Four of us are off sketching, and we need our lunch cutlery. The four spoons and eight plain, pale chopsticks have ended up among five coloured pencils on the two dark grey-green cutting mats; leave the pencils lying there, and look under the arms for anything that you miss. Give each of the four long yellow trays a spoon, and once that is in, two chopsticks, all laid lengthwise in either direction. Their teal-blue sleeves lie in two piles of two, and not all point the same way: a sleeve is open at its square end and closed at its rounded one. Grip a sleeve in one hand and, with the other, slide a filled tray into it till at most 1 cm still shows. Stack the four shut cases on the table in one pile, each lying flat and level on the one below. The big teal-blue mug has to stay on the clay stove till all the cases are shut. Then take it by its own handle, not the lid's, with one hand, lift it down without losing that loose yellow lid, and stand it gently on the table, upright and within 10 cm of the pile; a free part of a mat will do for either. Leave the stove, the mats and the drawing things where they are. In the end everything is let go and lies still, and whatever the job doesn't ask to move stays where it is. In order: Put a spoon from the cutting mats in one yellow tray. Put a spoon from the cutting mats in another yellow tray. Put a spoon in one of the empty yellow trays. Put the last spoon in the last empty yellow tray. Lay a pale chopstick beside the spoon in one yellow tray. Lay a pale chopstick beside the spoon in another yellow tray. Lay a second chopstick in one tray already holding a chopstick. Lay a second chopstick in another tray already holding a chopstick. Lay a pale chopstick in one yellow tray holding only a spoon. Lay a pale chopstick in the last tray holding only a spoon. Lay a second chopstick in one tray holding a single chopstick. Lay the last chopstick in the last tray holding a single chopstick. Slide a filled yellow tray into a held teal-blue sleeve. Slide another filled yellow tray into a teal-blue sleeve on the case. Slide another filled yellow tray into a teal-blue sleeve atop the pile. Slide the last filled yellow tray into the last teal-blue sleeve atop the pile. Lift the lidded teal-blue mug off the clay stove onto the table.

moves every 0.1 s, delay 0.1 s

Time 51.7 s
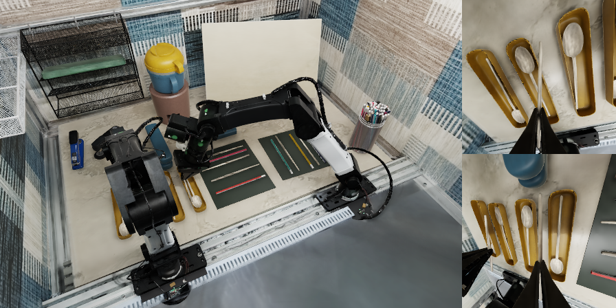C547 R463693400462592491585539536004 L435696384498600506600502509004

R469504482498500506497 L462495499503487502496
R474503485498500506497 L465495500503488502496
R477505487498500506497 L469496501503489503496
R481505489498500505497 L474497501504491503496
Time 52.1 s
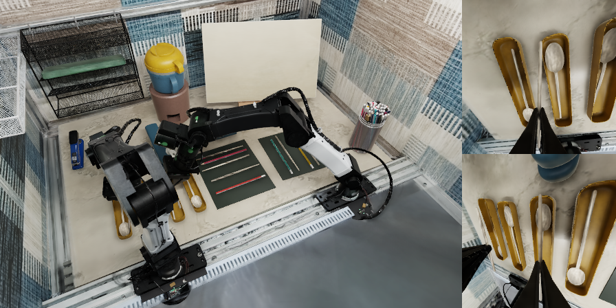C547 R458696397460591489584541535004 L427697382497600506598502522005

R480504490499500506497 L473497501503491503496
R481504490499500506497 L474496501503492503496
R485504490499500505497 L479498503503494503496
R487503491499500505497 L484499503503495503496
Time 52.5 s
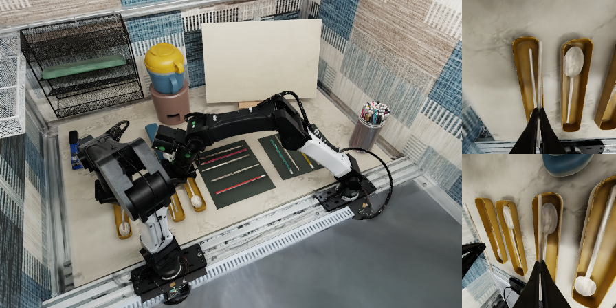C547 R455699396458590489584543534004 L421699381496600507595502530005

R488504493499500504497 L487501502503496502496
R489505494499499504497 L488502502502496502496
R490507494499499503497 L488503500502496502496
R491508494499499503497 L490504499501496501496
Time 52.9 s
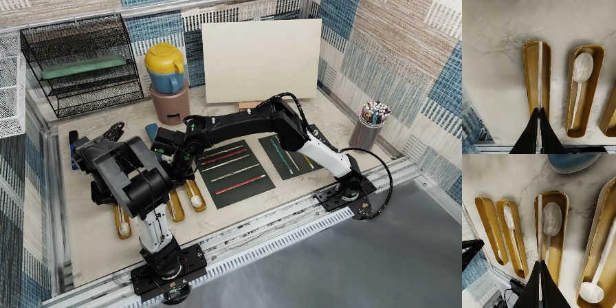C547 R453701395457590489583544534004 L418700382495600508595502532005

R492506494500499503497 L491503499501496501496
R493504494500500503497 L494502498501497501496
R494503494 L496500498
R495504494 L497499498
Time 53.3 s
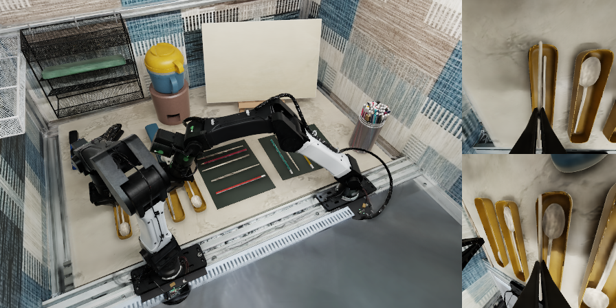C547 R452701395456589489583545534004 L416701382494599508594503534005

R496504494 L498499498
R496504494 L498499498
R497504495 L498499498
R498504496 L499498499
